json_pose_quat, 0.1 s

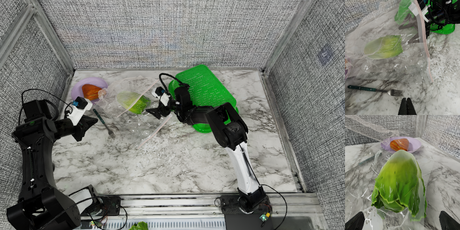R 461 91 75, 32 91 -26, 94 -33 0, 90. L 276 295 225, 57 -59 -57, -72 -70 1, 0. Camera -106 13 894, 52 -2 -85, -2 -100 2
{"right": {"position": [0.461, 0.091, 0.075], "rotation": [0.352, -0.648, -0.460, -0.495], "gripper": 0.090}, "left": {"position": [0.276, 0.295, 0.225], "rotation": [0.182, 0.818, -0.343, 0.425], "gripper": 0.000}}

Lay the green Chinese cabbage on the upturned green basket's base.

{"right": {"position": [0.469, 0.130, 0.061], "rotation": [0.346, -0.654, -0.464, -0.487]}}
